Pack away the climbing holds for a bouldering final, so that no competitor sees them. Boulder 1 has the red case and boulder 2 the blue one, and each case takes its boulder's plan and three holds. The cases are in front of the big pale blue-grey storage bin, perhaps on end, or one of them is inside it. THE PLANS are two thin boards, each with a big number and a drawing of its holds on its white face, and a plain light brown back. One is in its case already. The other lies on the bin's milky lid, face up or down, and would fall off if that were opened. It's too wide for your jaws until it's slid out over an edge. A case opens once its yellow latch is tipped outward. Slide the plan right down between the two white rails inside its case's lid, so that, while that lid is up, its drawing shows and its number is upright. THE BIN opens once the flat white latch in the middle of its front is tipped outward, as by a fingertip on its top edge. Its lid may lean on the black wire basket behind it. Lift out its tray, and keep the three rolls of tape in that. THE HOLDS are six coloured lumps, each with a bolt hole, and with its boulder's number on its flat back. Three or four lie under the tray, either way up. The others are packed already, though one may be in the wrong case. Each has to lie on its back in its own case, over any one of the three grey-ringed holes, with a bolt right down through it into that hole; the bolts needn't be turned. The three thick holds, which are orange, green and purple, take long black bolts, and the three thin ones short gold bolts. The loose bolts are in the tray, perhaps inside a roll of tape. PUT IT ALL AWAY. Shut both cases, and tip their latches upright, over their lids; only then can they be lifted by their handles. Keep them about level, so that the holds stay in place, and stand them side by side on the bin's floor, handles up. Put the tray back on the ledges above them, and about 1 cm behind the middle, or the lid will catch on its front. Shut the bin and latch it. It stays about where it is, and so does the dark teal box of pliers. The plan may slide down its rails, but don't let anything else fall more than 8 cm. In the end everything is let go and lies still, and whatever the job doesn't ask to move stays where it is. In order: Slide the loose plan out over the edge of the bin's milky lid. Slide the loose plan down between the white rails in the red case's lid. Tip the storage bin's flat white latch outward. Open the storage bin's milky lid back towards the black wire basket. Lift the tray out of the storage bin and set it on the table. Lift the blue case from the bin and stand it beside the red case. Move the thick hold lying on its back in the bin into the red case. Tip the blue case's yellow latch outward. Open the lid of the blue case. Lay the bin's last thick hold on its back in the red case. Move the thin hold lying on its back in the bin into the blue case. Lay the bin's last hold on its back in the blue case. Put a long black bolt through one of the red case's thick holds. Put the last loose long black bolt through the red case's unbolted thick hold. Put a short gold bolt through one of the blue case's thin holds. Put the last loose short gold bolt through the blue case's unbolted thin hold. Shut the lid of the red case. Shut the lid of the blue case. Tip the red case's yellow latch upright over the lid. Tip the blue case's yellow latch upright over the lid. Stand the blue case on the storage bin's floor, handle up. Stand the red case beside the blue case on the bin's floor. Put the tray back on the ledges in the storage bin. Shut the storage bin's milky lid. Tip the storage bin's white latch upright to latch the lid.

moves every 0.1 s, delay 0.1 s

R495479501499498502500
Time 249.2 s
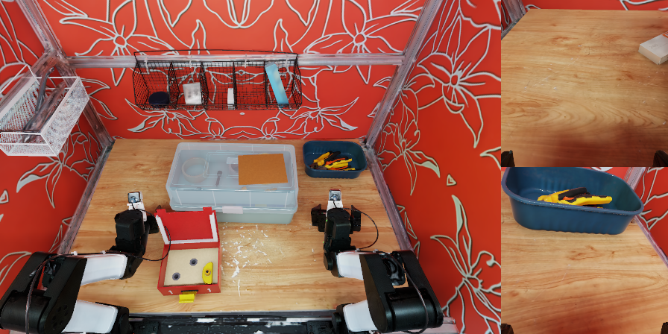C550 R567697373528536589595476480095 L404700373481541589598508518096

R489457503497496504500
R484436505497495506495
R479432505495495507495
R474450499488494508483
R471465494482494508486
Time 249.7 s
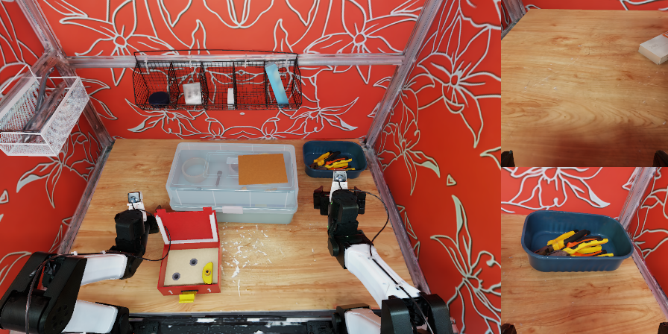C550 R563672377523532592597481482088 L404700373481541589598508518096

R464471494481496507479
R457470495483498507485
R456480498485500505480
R463492499486504503487
R470498498488507501493
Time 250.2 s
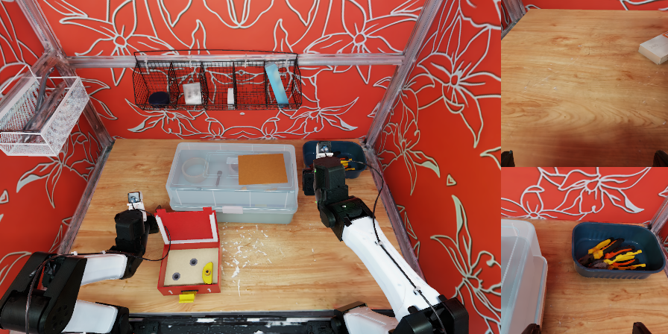C550 R545654379511546588599488494055 L404700373481541589598508518096

R470496500492508500487
R469490502495508500488
R468487503497509500493
R468488504498509500488
R467489504499509500488
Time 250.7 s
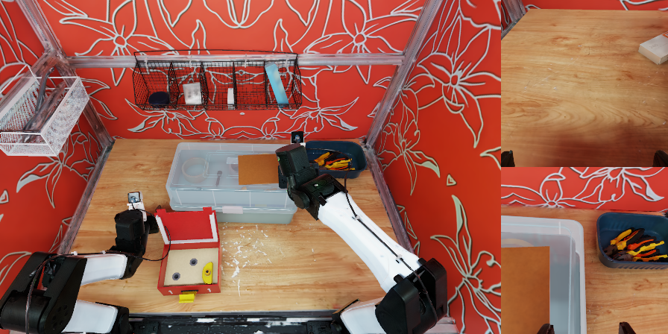C550 R530652381512555583599488494040 L404700373481541589598508518096

R469490504499508499493
R468490504500508499487
R467490503501508499488
R467491503501507499493
R466492503501507499490
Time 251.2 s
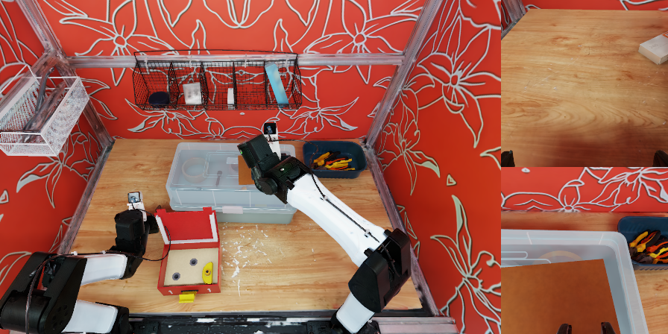C550 R512648384514556582599488491018 L404700373481541589598508518096

R467492503502507499490
R467492502502506499500
R467494501503506499495
R470495502503506499495
R475496502503505499500
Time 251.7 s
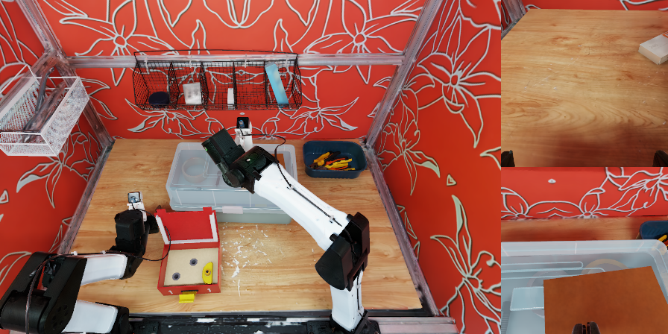C550 R495645387515555582599491488000 L404700373481541589598508518096

R481497501503505498500
R490498499502505497500
R492500499502504497500
R493503499502504497500
R493504500502503498500
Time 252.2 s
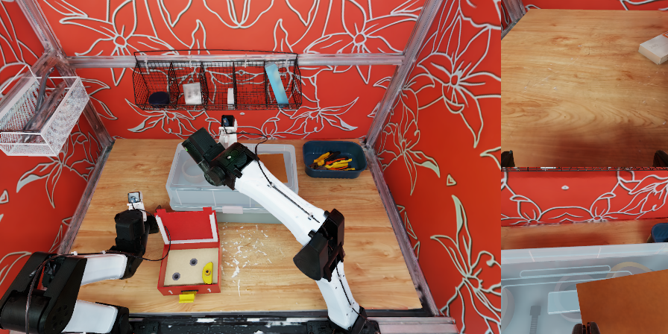C550 R484644388515553583599493486000 L404700373481541589598508518096

R492504500503503498500
R492504500503503498500
R492502501503503499500
R492501501503503499500
R493501501503503499500
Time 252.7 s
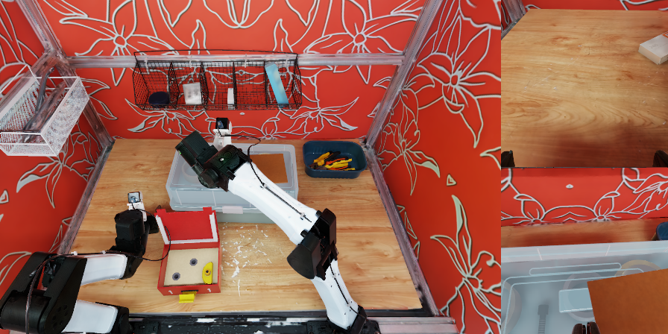C550 R481645388516553584599493486000 L404700373481541589598508518096

R497501500503503498500
R499501499502503498500
R500501499502503497500
R501501500502503498500
R497510501502503497500
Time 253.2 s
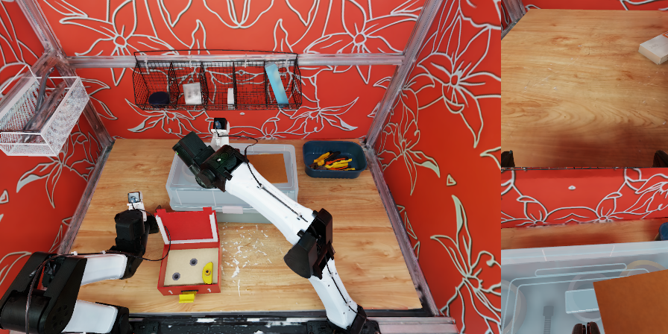C550 R479645388516552584599494486000 L404700373481541589598508518096

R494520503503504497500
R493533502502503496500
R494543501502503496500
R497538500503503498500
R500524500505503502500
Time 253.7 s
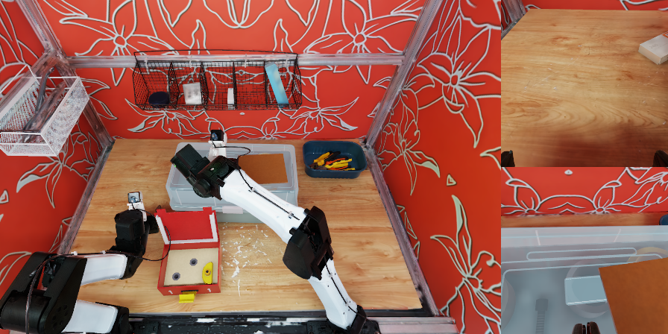C550 R478659388521553582598486484000 L404700373481541589598508518096

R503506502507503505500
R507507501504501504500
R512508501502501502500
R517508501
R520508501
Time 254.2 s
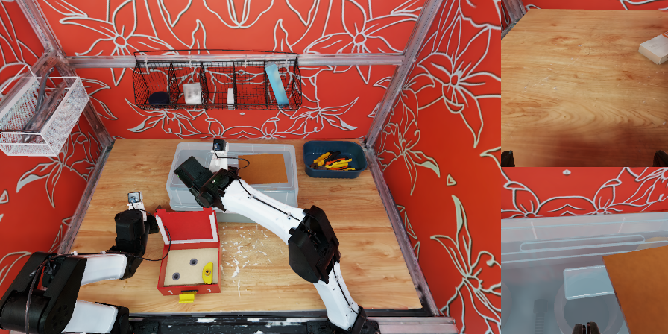C550 R479662388520547586598493481000 L404700373481541589598508518096

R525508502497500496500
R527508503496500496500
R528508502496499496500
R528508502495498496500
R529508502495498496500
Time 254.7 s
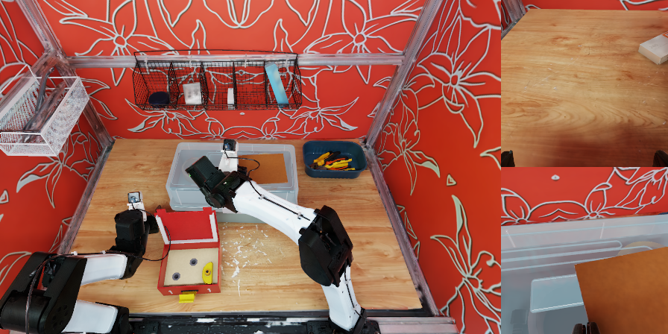C550 R486662389521545587598494480000 L404700373481541589598508518096

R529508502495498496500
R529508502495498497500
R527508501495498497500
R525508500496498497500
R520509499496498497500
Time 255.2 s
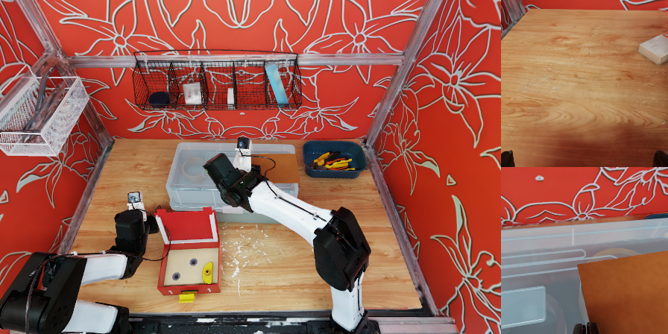C550 R495662391521546586598493479000 L404700373481541589598508518096

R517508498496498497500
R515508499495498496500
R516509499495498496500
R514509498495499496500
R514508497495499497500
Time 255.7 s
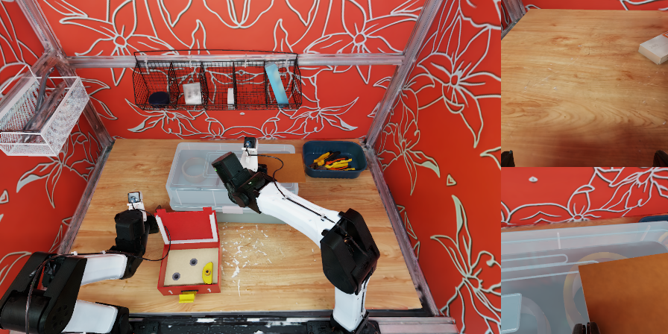C550 R499662391521545587598493480000 L404700373481541589598508518096

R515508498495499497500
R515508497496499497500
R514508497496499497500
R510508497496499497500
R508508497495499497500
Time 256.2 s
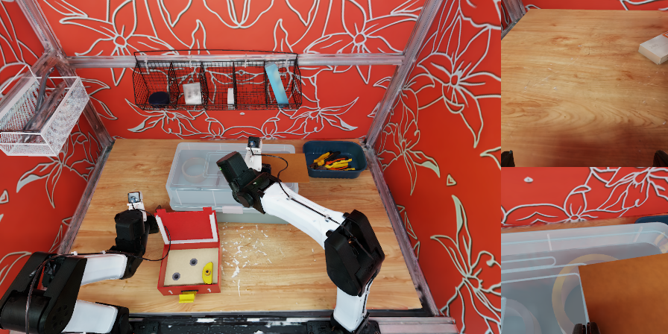C550 R502662391521545587598493480000 L404700373481541589598508518096

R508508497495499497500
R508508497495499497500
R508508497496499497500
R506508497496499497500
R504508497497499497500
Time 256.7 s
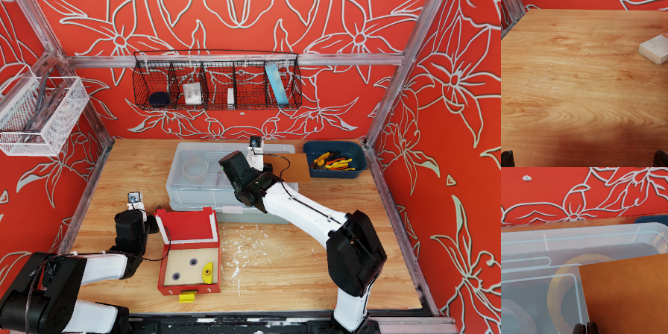C550 R503662392520546586598493481000 L404700373481541589598508518096

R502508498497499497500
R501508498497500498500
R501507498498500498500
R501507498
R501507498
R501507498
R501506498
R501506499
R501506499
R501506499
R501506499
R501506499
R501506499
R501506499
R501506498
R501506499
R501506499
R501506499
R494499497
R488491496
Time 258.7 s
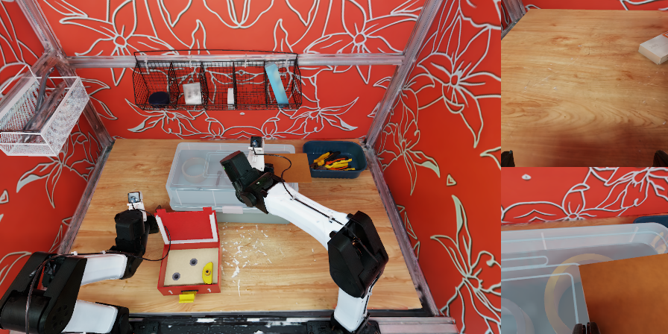C550 R504662391520546586598492481000 L404700373481541589598508518096

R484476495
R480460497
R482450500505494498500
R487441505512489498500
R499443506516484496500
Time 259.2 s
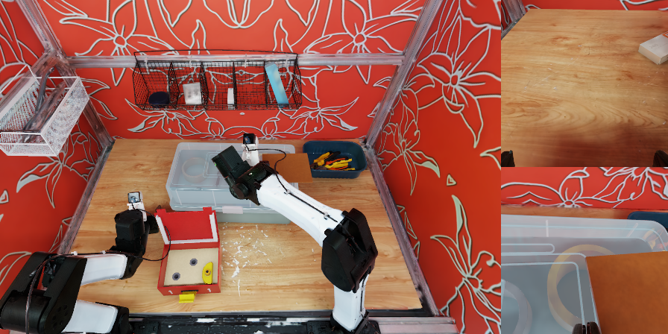C550 R502661389524553581597481484000 L404700373481541589598508518096

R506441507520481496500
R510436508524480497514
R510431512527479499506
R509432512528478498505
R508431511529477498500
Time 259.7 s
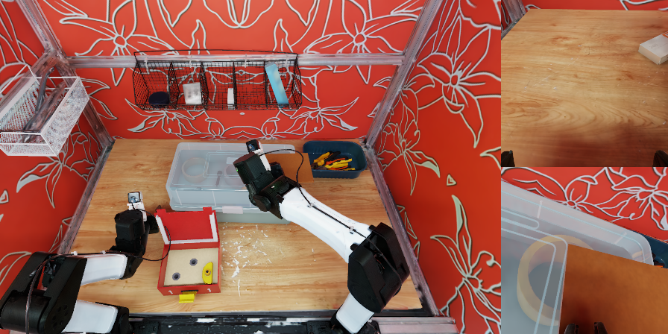C550 R510661386514550586591460508007 L404700373481541589598508518096

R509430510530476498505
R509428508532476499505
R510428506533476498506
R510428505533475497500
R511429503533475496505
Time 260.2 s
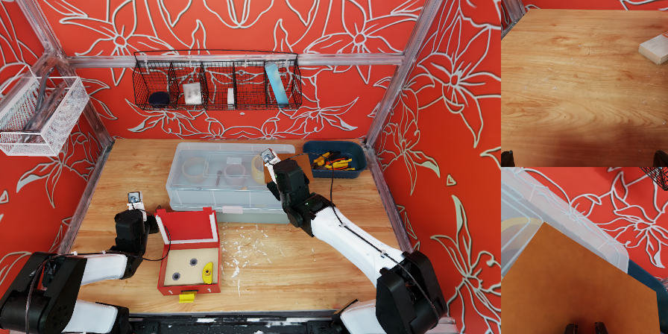C550 R521661385498542591581448526010 L404700373481541589598508518096

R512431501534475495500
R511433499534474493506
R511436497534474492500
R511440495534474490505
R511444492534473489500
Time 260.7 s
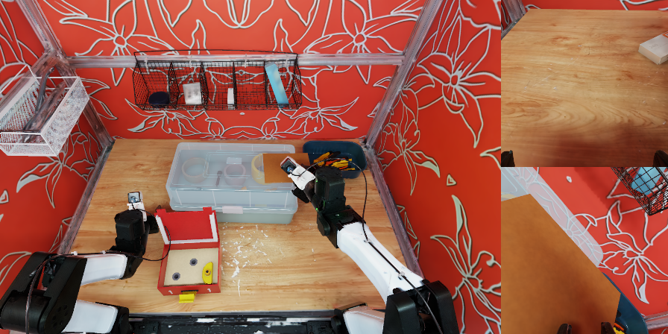C550 R533659384478531593566435537018 L404700373481541589598508518096

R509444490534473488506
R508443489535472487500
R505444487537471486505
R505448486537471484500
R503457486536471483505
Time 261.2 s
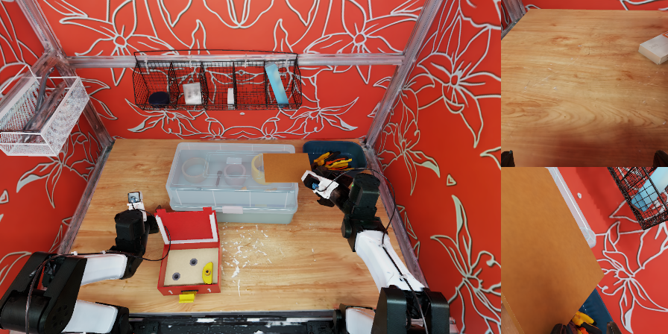C550 R545661381458523588549424543025 L404700373481541589598508518096

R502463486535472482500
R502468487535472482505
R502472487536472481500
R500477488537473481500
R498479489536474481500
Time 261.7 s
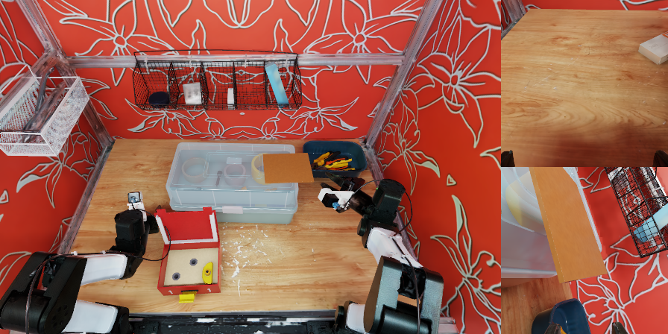C550 R552665376435512575526411538031 L404700373481541589598508518096

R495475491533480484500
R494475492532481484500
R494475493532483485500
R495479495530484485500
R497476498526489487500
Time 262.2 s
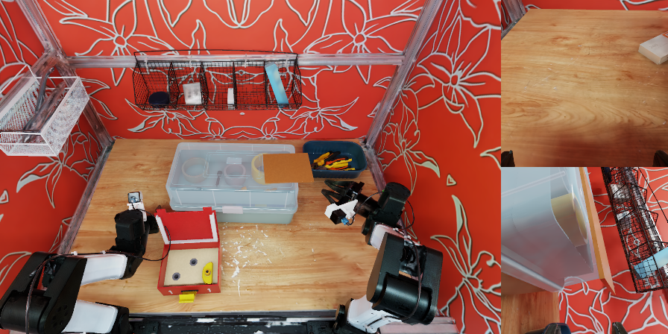C550 R551669372420506560511404525031 L404700373481541589598508518096

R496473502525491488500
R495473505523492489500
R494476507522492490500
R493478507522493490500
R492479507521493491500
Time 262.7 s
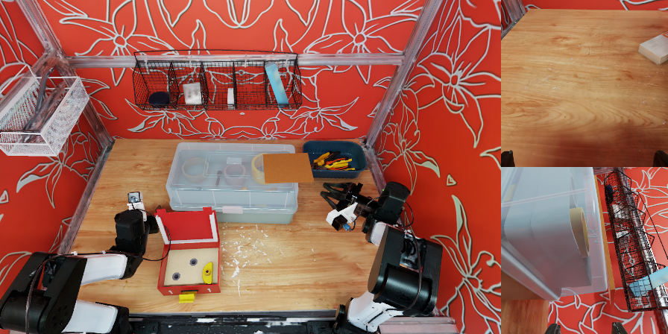C550 R550670371416505553505401516031 L404700373481541589598508518096

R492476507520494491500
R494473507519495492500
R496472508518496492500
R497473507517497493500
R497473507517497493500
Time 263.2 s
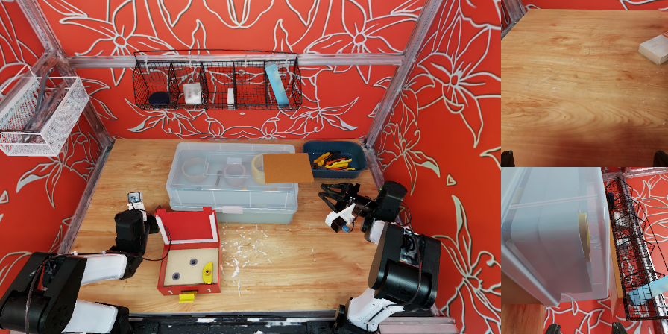C550 R549671371414505550502401512031 L404700373481541589598508518096

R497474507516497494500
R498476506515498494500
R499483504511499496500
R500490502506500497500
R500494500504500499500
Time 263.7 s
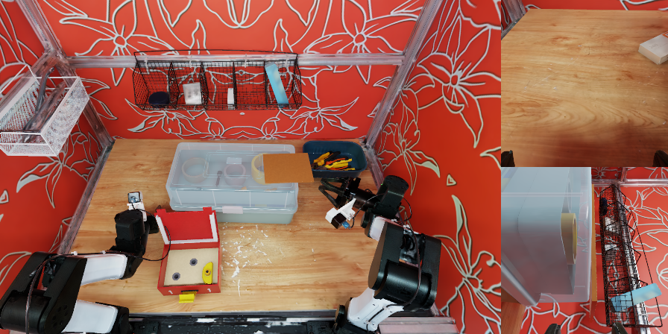C550 R548666373413503548497400501031 L404700373481541589598508518096

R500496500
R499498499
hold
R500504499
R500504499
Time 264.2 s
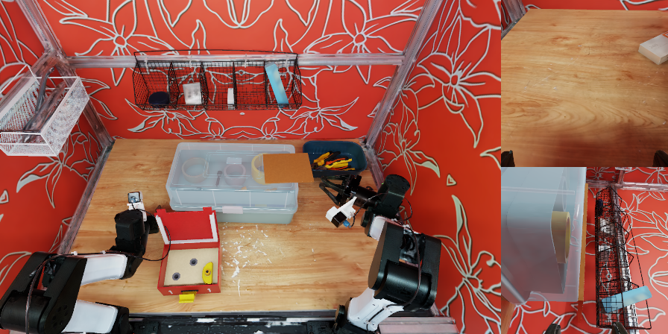C550 R548664373412502548495400496031 L404700373481541589598508518096

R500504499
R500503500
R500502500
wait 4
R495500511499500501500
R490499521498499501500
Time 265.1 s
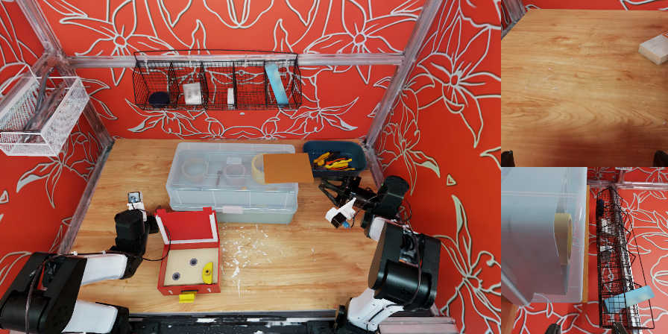C550 R548665373412502548496400498031 L404700373481541589598508518096

R485499524
R486496524500501501500
R487495520
R487496518
R487494517502503500500
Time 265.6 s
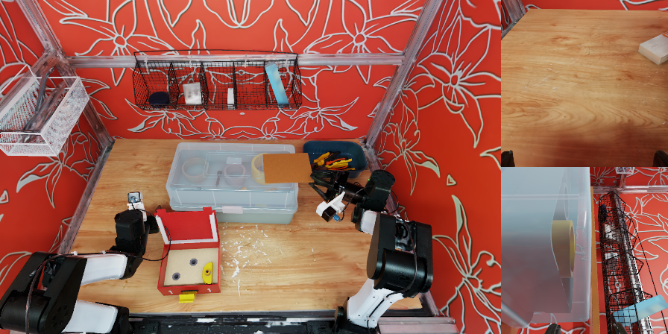C550 R541666378410502544498400502031 L404700373481541589598508518096

R486493517503503499500
R492494513502503499500
R498495510502503499500
R503496508502503500500
R503496507502503500500
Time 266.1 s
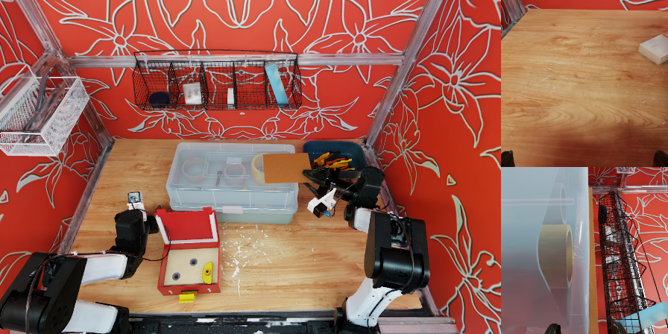C550 R536666381411502545498400502032 L404700373481541589598508518096

R503496507502502499500
R503497506
R502497506502502499469
R502497506502502499468
R502498504502502500487
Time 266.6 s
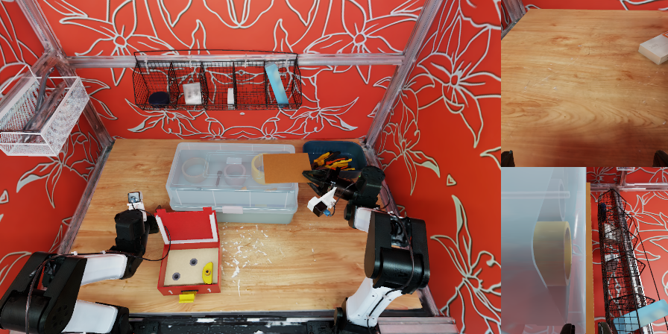C550 R536665382411502546498400500009 L404700373481541589598508518096

R501502502
hold
hold
R500492499
R500483499
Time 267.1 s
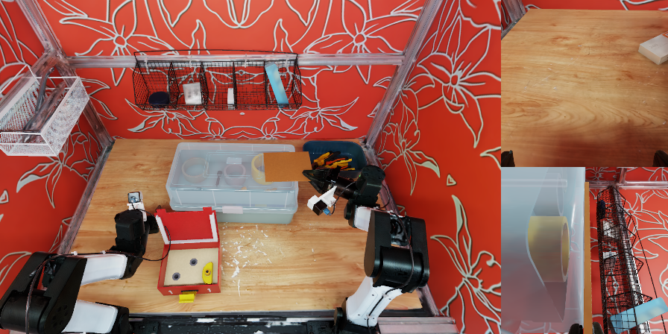C550 R537665383412502547498400500004 L404700373481541589598508518096

R499471492499500500497
R499457485499499500497
R495459483493499503497
R493470485486499506497
R489484489477499509497
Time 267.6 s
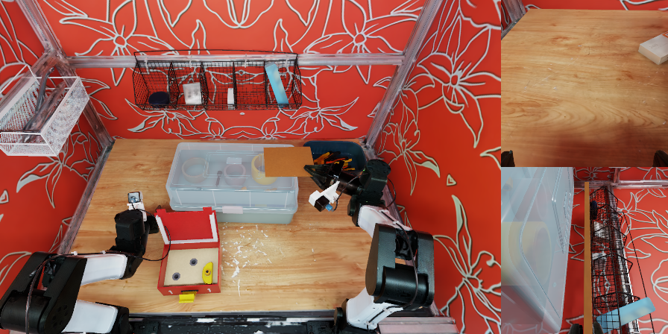C550 R536655380412502547499400502004 L404700373481541589598508518096

R485489491472500510497
R482484491471500510497
R482479489472500510497
R482478488472500510497
R482480487471501510497
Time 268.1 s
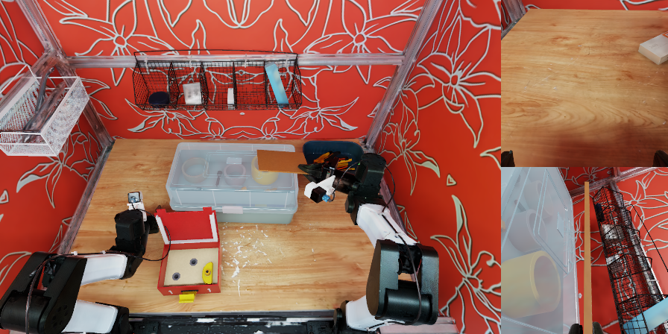C550 R530651377412507546510406533004 L404700373481541589598508518096

R481481486471501510497
R481479485471501510497
R481479484471500510497
R481478484471500509497
R481479483471500509497
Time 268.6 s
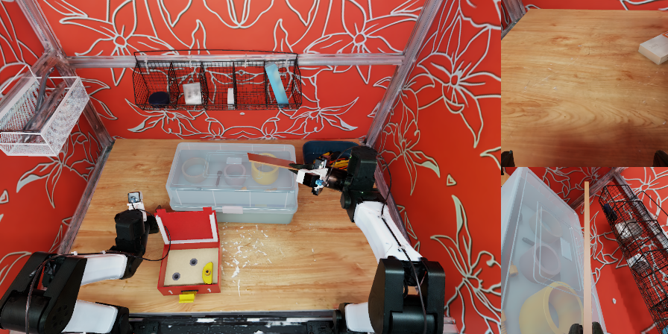C550 R523646374411513544520425563004 L404700373481541589598508518096

R481479482471500509497
R482480482471500508497
R483480482471500508497
R483478482471500508497
R483478481471500508497
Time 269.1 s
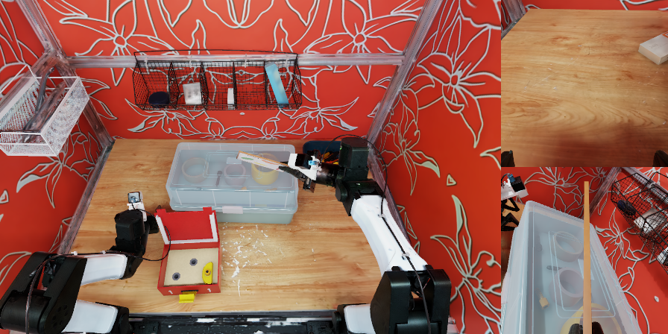C550 R515641371410520539526453584004 L404700373481541589598508518096

R483477481471500508497
R483477481471500508497
R484479482471500508497
R484483482470500508497
R485486483469500507497
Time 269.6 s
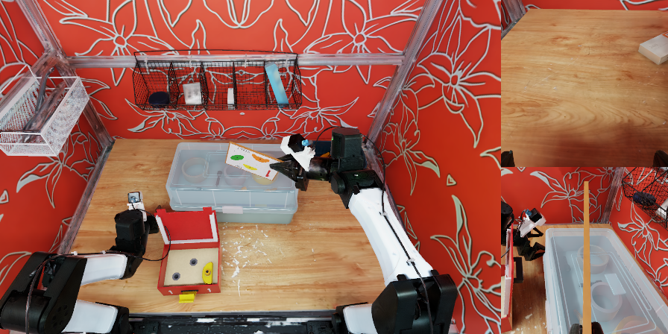C550 R509633367409524533530485594004 L404700373481541589598508518096

R485487483469499507497
R490489487478499506497
R494492489486499504497
R497494491493499503497
R497492493497498503497
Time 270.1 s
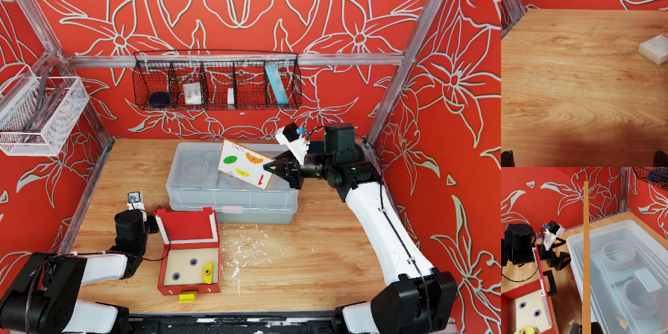C550 R505632364408527527531514594004 L404700373481541589598508518096

R498491494499498502497
R498491494500498502497
R498491494501497502497
R498492495501497502497
R498494495501498502497
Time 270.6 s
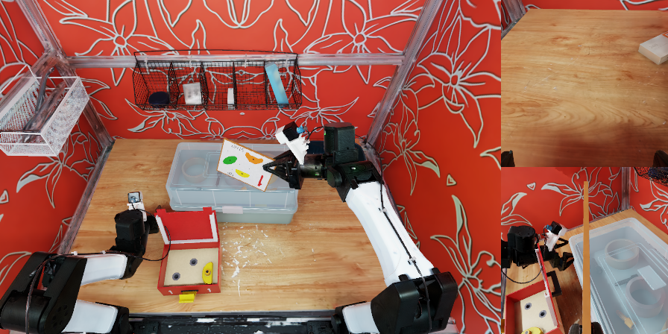C550 R505631364407527526532517593004 L404700373481541589598508518096

R499495496
R499497497
R500497498
R500498498
R500498499
